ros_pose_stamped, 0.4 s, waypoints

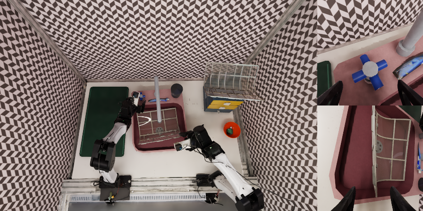R 242 -111 152, 31 58 -75, 86 18 49, 50. L 513 158 115, 80 -34 -49, -39 -92 0, 83. Camera 89 27 1150, 35 0 -94, -1 -100 0
right_pose: {position: {x: 0.2423, y: -0.1105, z: 0.1525}, orientation: {x: -0.538, y: -0.766, z: -0.349, w: 0.045}}
right_gripper: {position: 0.0505}
left_pose: {position: {x: 0.5125, y: 0.1582, z: 0.1147}, orientation: {x: 0.848, y: -0.171, z: 0.492, w: 0.101}}
left_gripper: {position: 0.0831}

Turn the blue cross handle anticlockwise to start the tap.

right_pose: {position: {x: 0.2423, y: -0.1105, z: 0.1525}, orientation: {x: -0.538, y: -0.766, z: -0.350, w: 0.045}}
right_gripper: {position: 0.0510}
left_pose: {position: {x: 0.5334, y: 0.1486, z: 0.1169}, orientation: {x: 0.841, y: -0.173, z: 0.504, w: 0.098}}
left_gripper: {position: 0.0823}
